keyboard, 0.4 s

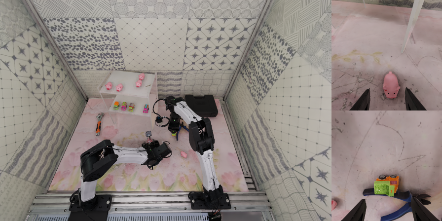R 58 833 532, -1 100 -1, 12 1 99, 66. L -98 839 430, -24 52 82, 96 2 26, 51. Camera 903, 0 77 63, 100 -1 0

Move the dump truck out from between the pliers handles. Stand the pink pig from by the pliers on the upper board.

R> d1 f30 w3 i2 e1 l2 L> d3 f16 w11 k2 q1 l2
